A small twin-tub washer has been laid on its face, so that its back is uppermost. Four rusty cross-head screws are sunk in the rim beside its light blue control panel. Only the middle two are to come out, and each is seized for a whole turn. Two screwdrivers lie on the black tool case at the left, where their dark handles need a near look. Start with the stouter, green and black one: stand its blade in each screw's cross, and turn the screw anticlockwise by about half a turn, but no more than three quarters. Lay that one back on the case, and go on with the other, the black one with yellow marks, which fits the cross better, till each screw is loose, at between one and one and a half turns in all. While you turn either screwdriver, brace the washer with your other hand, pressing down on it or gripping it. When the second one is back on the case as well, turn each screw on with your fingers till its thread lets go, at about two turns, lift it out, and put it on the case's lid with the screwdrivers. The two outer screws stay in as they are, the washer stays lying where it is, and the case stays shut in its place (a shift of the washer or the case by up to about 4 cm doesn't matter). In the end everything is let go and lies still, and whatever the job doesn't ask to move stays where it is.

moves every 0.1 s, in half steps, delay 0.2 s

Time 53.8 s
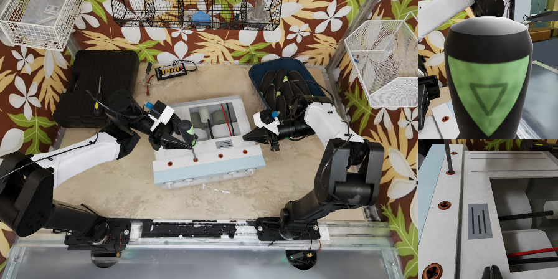C562 R527661340407537496495498600000 L491633321590499457457502410029

R509536486494496485500 L501514494494506505490
R509536486494496485500 L501514494494506505490
R511536487494496485500 L501514494494506505490
R509536486494496485500 L501514494494506505490
R509536486494496485500 L501516494494500505490
R511536487494496485500 L501516494494494505490
R509536486494496485500 L501516494494484505490
R509536486494496485500 L501516494494476505490
R509536486494496485500 L502514496494460505490
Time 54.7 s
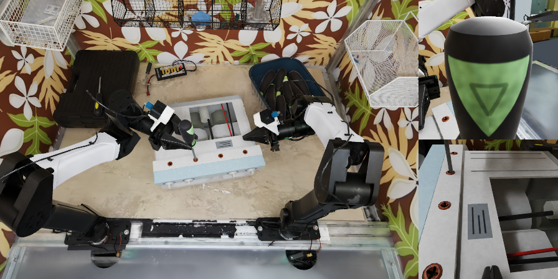C562 R527661340407537496495498600000 L491633321591499458458502409029

R509536486494496485500 L503514498491450504490
R509536486494496485500 L504514502491440504490
R509536486494496485500 L505514506489438505490
R511536487494496485500 L505514511489436505490
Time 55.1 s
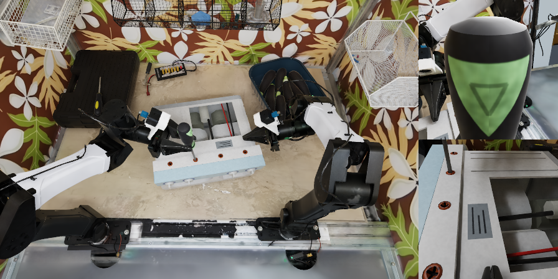C562 R527661340407537496495498600000 L491633320597498478478504403029

R509536486494496485500 L504516509489434505490
R509536486494496485500 L503516510489434505490
R511536487494496485500 L503516510489434505490
R509536486494496485500 L501516512489434505490
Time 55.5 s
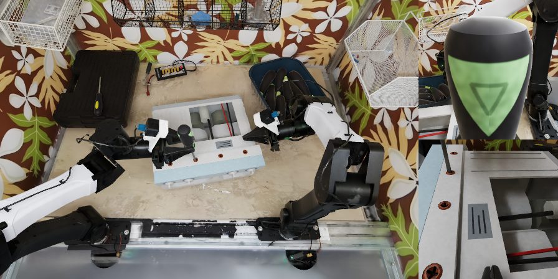C562 R527661340407537496495498600000 L491633320599498510510503401029

R509536486494496485500 L501516512491434504490
R509536486494496485500 L498516511491432504490
R509536486494496485500 L497514512492432503490
R511536487494496485500 L494510512493432500490
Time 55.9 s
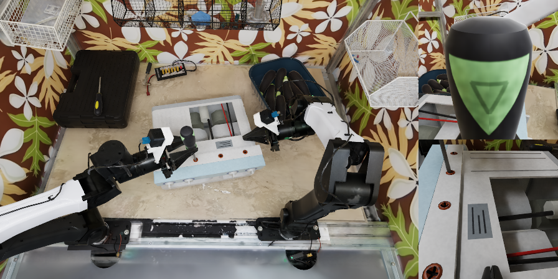C562 R527661340407537496495498600000 L492633320591499542542502409029

R509536486494496485500 L491508512493432500490
R509536486494496485500 L492508513493432500490
R509536486494496485500 L491506512493430500490
R509536486494496485500 L491506512494430499490
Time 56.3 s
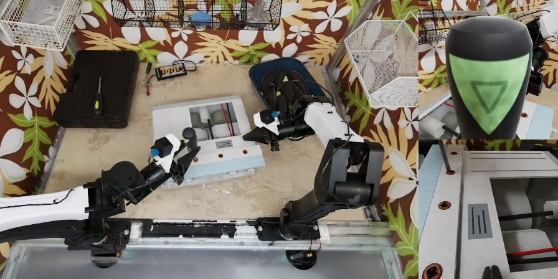C562 R527661340407537496495498600000 L492633320572499569569502428029

R509536486494496485500 L490506510496430498490
R509536486494496485500 L489504508498432497490
R509536486494496485500 L488504507498432497490
R509536486494496485500 L488504507498432497490
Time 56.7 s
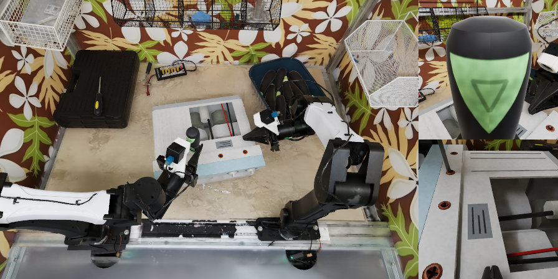C562 R527661340407537496495498600000 L492633321545500589589503455029

R509536486494496485500 L488504504498434497490
R511536487494496485500 L491508502499454498490
R509536486494496485500 L492506499499474498490
R509536486494496485500 L493502498499502498490
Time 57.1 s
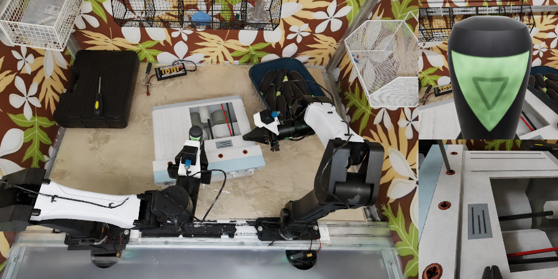C562 R527661340407537496495498600000 L492633322513500599599503487029

R511536487494496485500 L498496497499518498490
R509536486494496485500 L499480496499522498490
R509536486494496485500 L502462496500520500490
R509536486494496485500 L502446496500514500490
